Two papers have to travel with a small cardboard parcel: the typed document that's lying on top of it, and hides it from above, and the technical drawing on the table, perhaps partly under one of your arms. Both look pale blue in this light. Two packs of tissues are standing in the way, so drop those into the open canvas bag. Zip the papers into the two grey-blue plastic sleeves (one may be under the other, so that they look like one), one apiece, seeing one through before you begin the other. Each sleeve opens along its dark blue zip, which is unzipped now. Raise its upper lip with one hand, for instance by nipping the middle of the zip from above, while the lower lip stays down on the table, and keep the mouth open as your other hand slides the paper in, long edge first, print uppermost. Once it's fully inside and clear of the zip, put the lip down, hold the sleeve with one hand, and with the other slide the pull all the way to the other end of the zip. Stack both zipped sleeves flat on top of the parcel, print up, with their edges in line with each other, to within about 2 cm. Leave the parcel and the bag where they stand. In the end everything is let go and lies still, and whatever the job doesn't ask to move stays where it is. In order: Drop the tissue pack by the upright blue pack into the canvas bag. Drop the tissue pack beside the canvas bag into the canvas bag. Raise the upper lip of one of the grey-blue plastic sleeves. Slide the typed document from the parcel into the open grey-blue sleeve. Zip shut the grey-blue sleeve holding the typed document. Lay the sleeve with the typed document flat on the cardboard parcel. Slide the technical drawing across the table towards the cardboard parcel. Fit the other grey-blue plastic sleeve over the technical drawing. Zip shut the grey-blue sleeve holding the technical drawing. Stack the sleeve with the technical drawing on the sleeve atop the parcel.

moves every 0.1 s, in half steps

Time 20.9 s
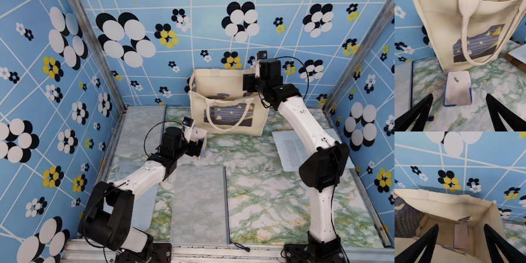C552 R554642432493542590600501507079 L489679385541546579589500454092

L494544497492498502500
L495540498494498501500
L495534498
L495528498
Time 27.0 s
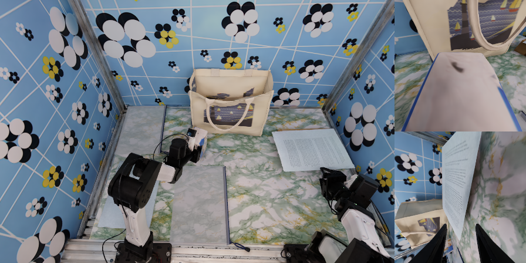C552 R620698348500552585512585448049 L492703392543542580588499453055

R513504502512500514500 L501468502508500498500
R508506502511500512500 L501468502508500498500
R506502503510500510500 L501468502510500497500
R506498503511500507500 L500472504508500498500
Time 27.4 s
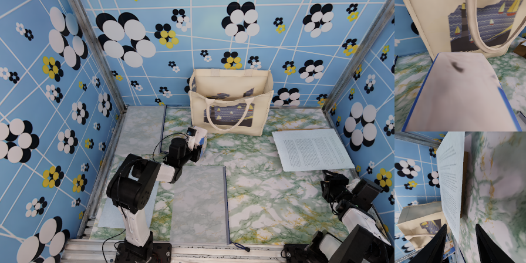C552 R622702347499551586505586449049 L492701392543541580588499453055

R506496503509498508500 L499482503506500499500
R506498503508498507500 L501490502
R504500502508498507500 L501494502
R504498502508498507500 L501494502
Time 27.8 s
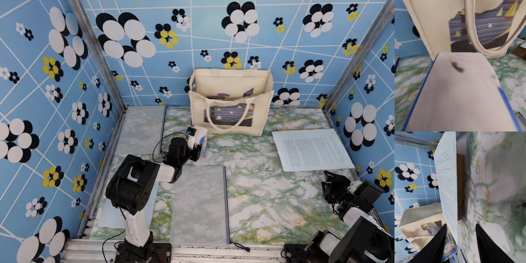C552 R624704347499551586501586449049 L493700392543539581588500453055

R499494503507498505500 L498496501
R498490504508498502500
R496488505508496502500
R495488503508496502500
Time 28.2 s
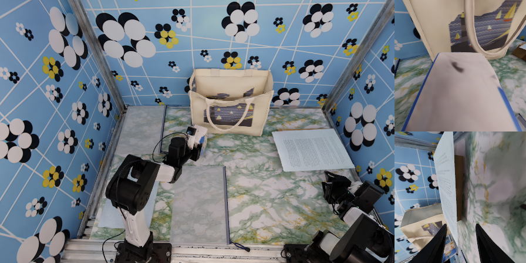C552 R625704347499550586500586450049 L493699392544538581588500453056

R495490503506496503500
R495490503505496502500
R495492503
R497494502
